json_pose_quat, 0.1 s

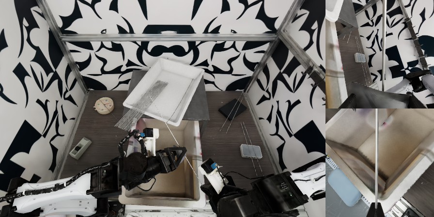R 31 -102 284, 38 50 -77, 65 -74 -16, 2. L 132 -12 353, 54 -82 -21, -28 -40 87, 61. Camera -106 48 903, 61 -1 -79, 0 -100 1
{"right": {"position": [0.031, -0.102, 0.284], "rotation": [0.187, -0.891, -0.305, -0.279], "gripper": 0.002}, "left": {"position": [0.132, -0.012, 0.353], "rotation": [0.545, 0.776, 0.042, 0.316], "gripper": 0.061}}

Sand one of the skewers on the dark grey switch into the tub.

{"right": {"position": [0.033, -0.107, 0.283], "rotation": [0.182, -0.898, -0.293, -0.274], "gripper": 0.000}, "left": {"position": [0.131, 0.031, 0.378], "rotation": [0.549, 0.768, 0.056, 0.325], "gripper": 0.057}}
